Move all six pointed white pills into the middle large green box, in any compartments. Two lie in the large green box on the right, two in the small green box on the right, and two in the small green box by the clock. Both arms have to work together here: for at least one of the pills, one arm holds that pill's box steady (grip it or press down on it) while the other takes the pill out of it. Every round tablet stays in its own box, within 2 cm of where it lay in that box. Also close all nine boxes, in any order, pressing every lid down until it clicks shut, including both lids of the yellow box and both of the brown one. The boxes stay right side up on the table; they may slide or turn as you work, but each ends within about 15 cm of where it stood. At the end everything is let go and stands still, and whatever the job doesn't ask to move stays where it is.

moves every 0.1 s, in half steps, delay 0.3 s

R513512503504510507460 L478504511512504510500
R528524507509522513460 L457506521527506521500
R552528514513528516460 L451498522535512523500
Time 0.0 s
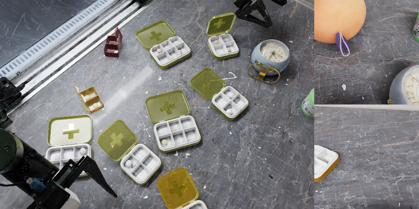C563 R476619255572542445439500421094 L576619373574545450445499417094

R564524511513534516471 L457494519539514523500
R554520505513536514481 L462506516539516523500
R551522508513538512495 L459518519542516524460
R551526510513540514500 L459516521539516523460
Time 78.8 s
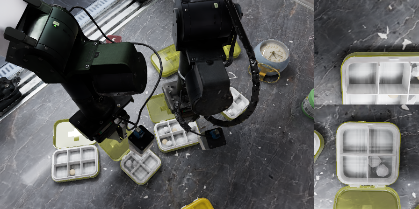C563 R482628294519596478433496426007 L518630304506599485404502474012

L500504500
L500504502
L500504502
hold
L500504502
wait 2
L501522504506500501490
L502538508510500500490
L502552510515500501490
L501568514516500501490
L501574516519500502490
L499570516519500502490
L500552512513500502490
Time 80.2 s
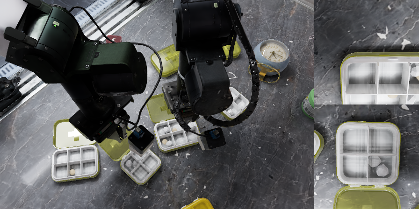C563 R482628294519596478433496426007 L517633305506599486403502474012

L502536510510500500490
L502526508508500500514
L501526506506500501506
L501526506506500501500
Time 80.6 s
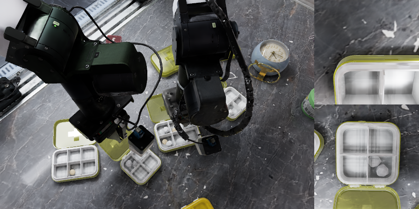C563 R482628294519596478433496426007 L517637306506599490403503474013

L501526506506500501500
L502526508506500501500
L502526508506500501500
L501524506506500501500
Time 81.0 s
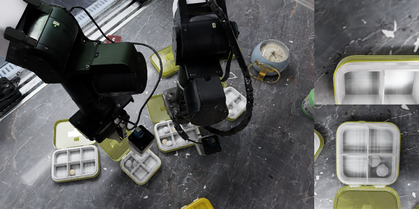C563 R482628294519596478433496426007 L517637306506599490403503474018

L501514504
L502500502500500500500
L501472496494500499500
L502452491489500498500
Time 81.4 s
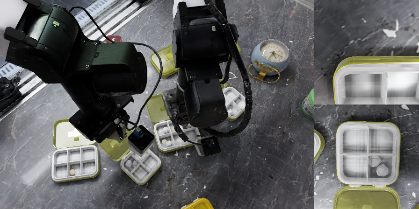C563 R482628294519596478433496426007 L517640306505600492403503475017

L502434487485500497500
L503414485481498496500
R497502495509502514524 L516416489479512496491
R494506489518502529524 L529428494482526493491
R512506479522504536512 L535448501486538493500
R518506470525504542500 L542464506490546490500
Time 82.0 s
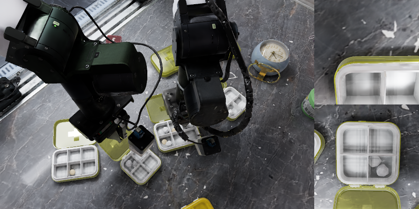C563 R483628294516597480433496426024 L517634305506599487403503478010

R520516469522502536500 L545470509492550489500
R519528472519498533500 L542464506490552490500
R495524487513498524500 L539456502486554491500
R484516499509496516500 L539454500486556491500
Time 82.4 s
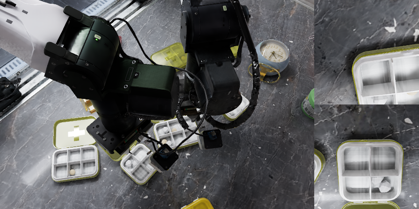C563 R491629288504599488431494428030 L522633306507599486400506495008

R477504507506496511500 L539456500486556491500
R482498504504498507500 L539458500486556491500
R486498501 L537460503488556490500
R490498500 L535460503488556490500
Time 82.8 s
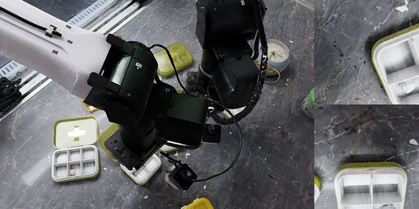C563 R492632287495600493432492427030 L528632308506598483403510521008

R494498499 L535458503485556489500
R496498499 L535458503485556489500
L537460503485554489500
L536460499485550489500
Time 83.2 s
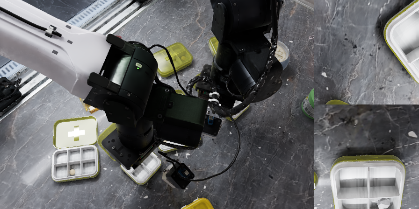C563 R490632287493600494433491427030 L533632310505598481412513545008

L526462497486540493500
L520466498487530495500
L514470497487522497500
L514474497489518496500
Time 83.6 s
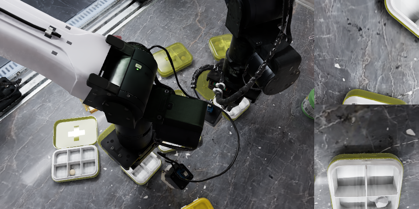C563 R490632287493600494433491427030 L538632312505598479425518564008

L516472497489514498500
L516474497489512498500
L516476497489510498500
L509476496490508500500
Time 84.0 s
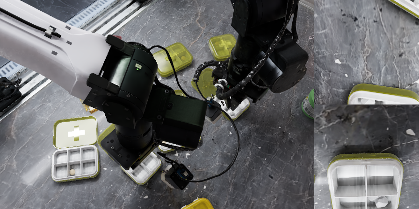C563 R490632287493600494433491427030 L540633313504597478433519571008

L505474495490504500500
L501474494490502502500
L501474494490500502500
L501472494490500502500
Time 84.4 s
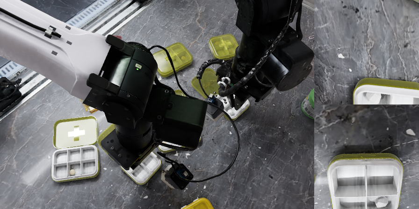C563 R490632287493600494433491427030 L541633313504597477436520574008

L501474496490500502500
L501472496492500502500
L501476496494500499500
L501484496
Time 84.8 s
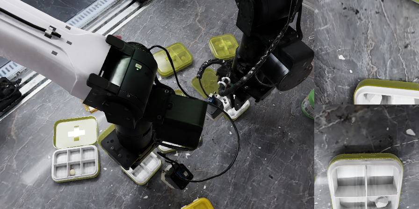C563 R490632287493600494433491427030 L541633313504597476436521574008

L499494496
L500500498
hold
hold
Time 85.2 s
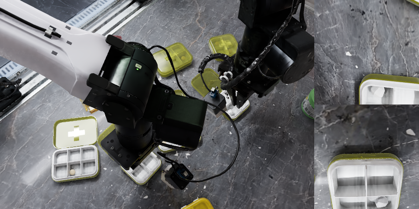C563 R490632287493600494433491427030 L541630313504596473436523573008

R496516501501500504500 L498516500502500502500
R490532502502500510500 L496534503507500505500
R486546503503500516500 L495550507509500506500
R484560503504500520500 L494564509514500507500
R482564504504500520500 L494570511516500507500
R482554504504500518500 L495568513516500507500
R488534502502500512500 L496550509511500506500
R490524502502500508500 L497534507509500504500
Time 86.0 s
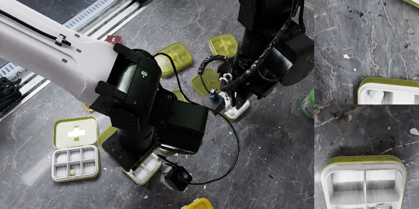C563 R489638287487599496433488427030 L541633313502597475436520574008

R492520500502500508500 L497528507507500503500
R492520500502500508500 L499528506507500503500
R487520495496500509500 L497528507507500503500
R483520487492498512500 L497528507507500503500
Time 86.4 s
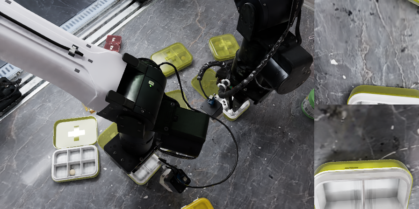C563 R488639287486599496433487427030 L541636313501597477436518574008

R483520487492498512500 L498528498503500504509
R484520491494498511500 L496524493499500504509
R483530495497500515500 L498518492499500504505
R479540496499500516500 L499512494
R479538498499500516500 L498518498
R481532498499498515500 L498526502505500503500
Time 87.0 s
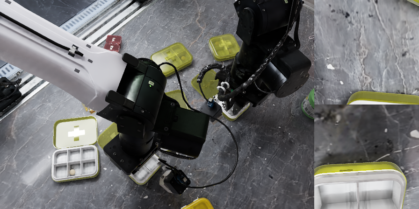C563 R488639286485599494434485427030 L540638313500597477436518574016

R483522497498498511500 L499536506509500502500
R485520497498500511500 L498546511511500504500
R485520497498500511491 L498542511511500504500
R485520497498500511491 L498542511511500502500
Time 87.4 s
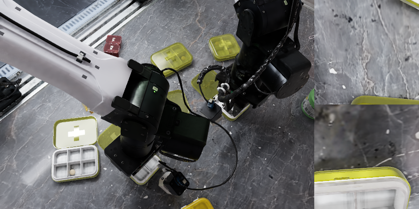C563 R487642286482598494434484427030 L540638312499597477436517574016

R485518497498498511495 L498542513509500502500
R489512498499500506500 L497542513509500502500
R490510500 L497542513509500502500
R490510500 L497542513509500502500
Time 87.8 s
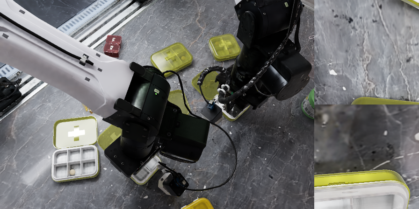C563 R486643286481598494434482427022 L540638312499597477436517575016

R492510500 L497542513509500502491
R492510500 L496540511509500502491
R492508502 L495540515511500504500
R492508500 L492542520513500503500
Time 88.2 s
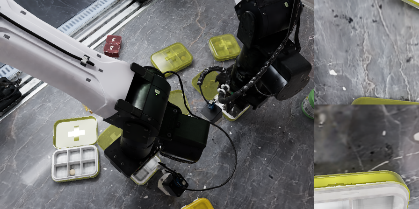C563 R486643286480598493434482427022 L541638312500597476436518574011

R492508502 L492542520513500503500
R492508502 L490542520513500503500
R496492499498500500506 L492542520513500503500
R502478498497500495506 L492542520513500503500
R508458498496500489500 L492542520513500503500
R514438497496500482500 L492542520513500503500
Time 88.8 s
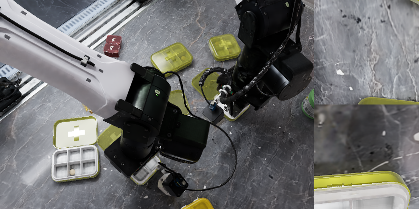C563 R486643286479598493435481427025 L541638311500597475436519574005

R518420496493500477500 L493522514509500502500
R522404498494500471500 L494502509504500499500
R517412503507500476481 L495480513502500498500
R508430511521500485481 L495460517
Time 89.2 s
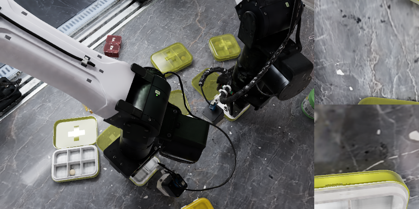C563 R486642285480598492435480427027 L541638311500597475436519574005

R505448513535500493490 L497442513497498495500
R509452516544498495500 L500420508490498492500
R515464515544498495500 L477410519487510488500
R515472515544496497500 L455404530484520483500
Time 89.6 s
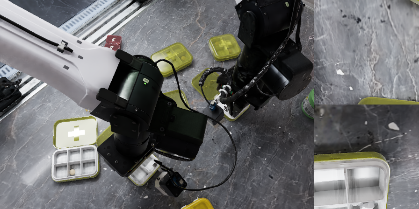C563 R485634284483599497433486427008 L541638311500597476436519574005

R511480516536496495500 L438410537484528481500
R511482516529496492500 L426418529483534479500
R511484516522496489500 L435430522483532479500
R517478515516496487500 L439448492483530479500
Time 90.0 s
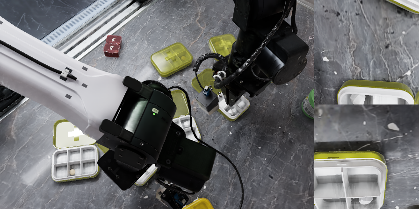C563 R486634283480597514432497426008 L535631318501597474441521578005

R521474512509498486500 L442460467484528481500
R523470512507498486500 L445468452486526482500
R522470510507498486500 L450476443487524484500
R522470510505500487500 L460484437489518486500
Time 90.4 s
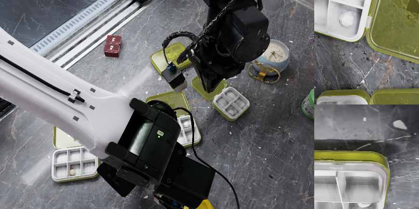C563 R484636284478595521433501426008 L523627320502595470457528586005

R520472510505500487500 L470486435489514488500
R518474509503500487500 L476484442489512488500
R513478505502500489500 L485476458490508490500
R511478502500500492500 L487478466490506492500
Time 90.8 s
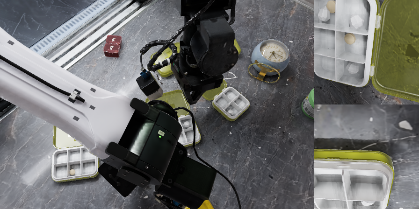C563 R486635285479595522433503425008 L514629312502595468469531590005

R508480500498500492500 L488480470491504494500
R506482499499500494500 L488482472491502494500
R502488498 L488482474493502493500
R500498498 L488480474491502494500
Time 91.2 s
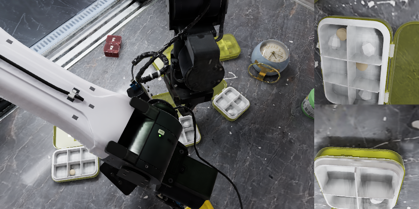C563 R487634286482595524433506426008 L511631308502594467473533591005

R498504500 L490478471491502494500
R498504500 L490480473491502494500
R498504500 L491478475491502494500
R498504500 L496476478491500496500
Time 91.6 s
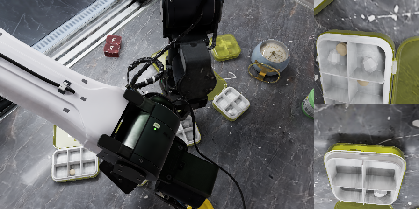C563 R488632286484596524434507426008 L508633306502594467476533591005

R498504500 L498470480491500496500
R498504500 L500470482491498496500
R498504500 L501470484491498496500
R498504500 L501470485493498495500
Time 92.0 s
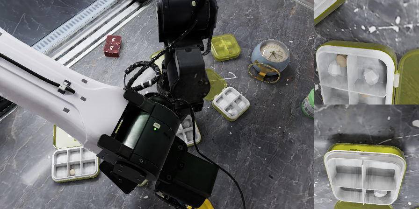C563 R488632286484596524434507426008 L507634306502594467477533591005

R498504500 L501470485493498495500
R498504500 L500472488493498495500
R498504500 L499480494
R498504500 L500486500
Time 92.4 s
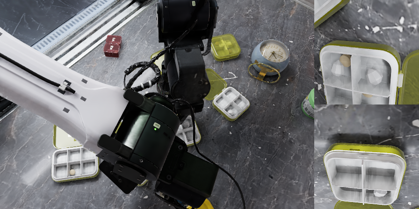C563 R488632286484596524434507426008 L507633304503594465477535591005

R498504498 L502486500
L502486500
L502486500
L500486500
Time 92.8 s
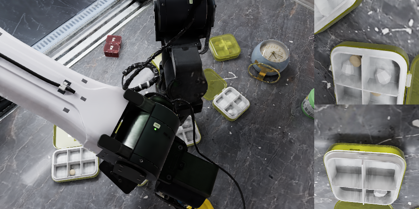C563 R488632286484596524434507426008 L507632304505593464477536591005

L500488500
L500494500
hold
L500504502
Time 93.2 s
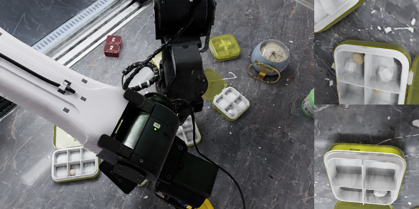C563 R488632286484596524434507426008 L507631303505593463477537590005

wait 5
R498504498491498508500
R496504499483496516500
R498502498484498513500
R504496499487498509500
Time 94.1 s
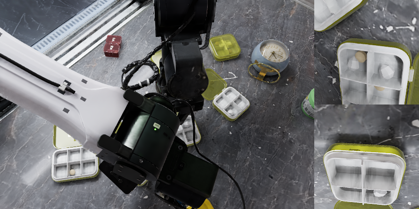C563 R487632286484596523434507426008 L507630303505593463477537590005

R500510502495500507500
R498526500498502511500
R495542503501502514500
R495546503503502516500
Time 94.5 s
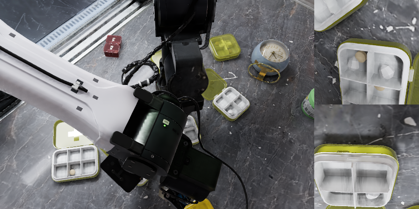C563 R486633285477596518435499424008 L507630303505593463477537590005

R497534505502500512500
R498522502500500508500
R504504501
R504500501
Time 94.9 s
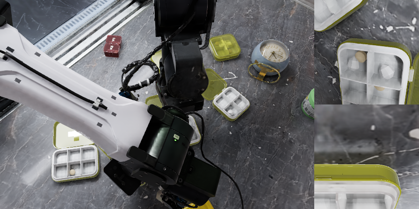C563 R484642286468592521435495424008 L507630303505593463477537590005

R504500501
R504500501
R504500501
R504500501
